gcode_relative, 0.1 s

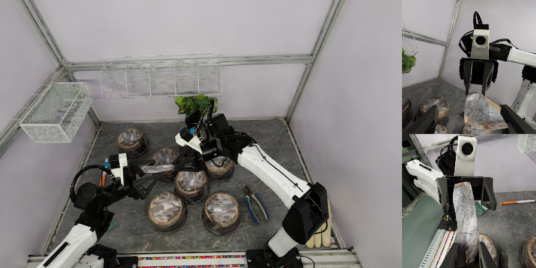R 229 28 324, -26 93 -26, 95 20 -24, 26. L 216 103 324, 39 -89 22, -90 -32 30, 75. Camera -135 -46 893, 66 -1 -76, -5 -100 -2

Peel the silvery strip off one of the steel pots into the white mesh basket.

T1 G91 G1 X0.0 Y0.0 Z0.0 A0.0 B0.0 C0.0 S15.6
T2 G91 G1 X0.1 Y0.0 Z-0.5 A0.0 B0.0 C0.0 S75.7
